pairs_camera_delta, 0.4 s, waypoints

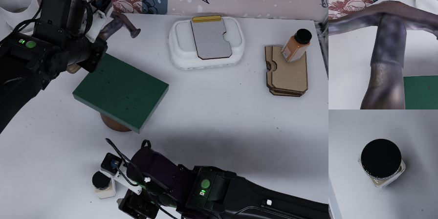R -74 166 690, -60 14 79, 38 -81 44, 70. L -159 -151 727, 17 -28 94, 84 54 1, 31. Camera 833, 4 -45 -89

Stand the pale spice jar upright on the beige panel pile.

R: position x=-10 y=-5 z=-5 rotation rx=+0.5 ry=-1.2 rz=+1.3 grip=+1 | L: position x=+0 y=+1 z=+0 rotation rx=-0.1 ry=+0.0 rz=+0.2 grip=-30
